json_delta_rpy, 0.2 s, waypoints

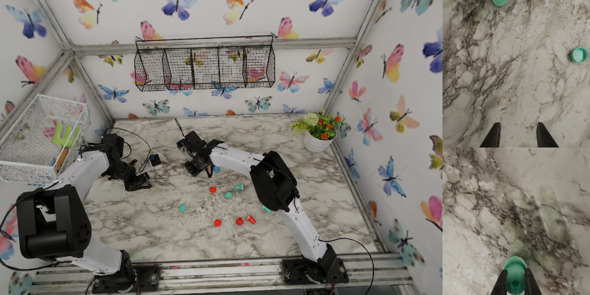R 398 103 44, 33 34 -88, 71 -70 -1, 17. L 301 268 104, 15 -38 -91, -92 -38 1, 37. Camera -101 -6 808, 62 -1 -78, -4 -100 -1

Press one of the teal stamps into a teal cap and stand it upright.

{"right": {"position": {"x": 0.8, "y": 0.0, "z": -8.8}, "rotation": {"roll": 0.2, "pitch": 0.1, "yaw": -0.1}, "grip": 0.00}, "left": {"grip": 0.39}}
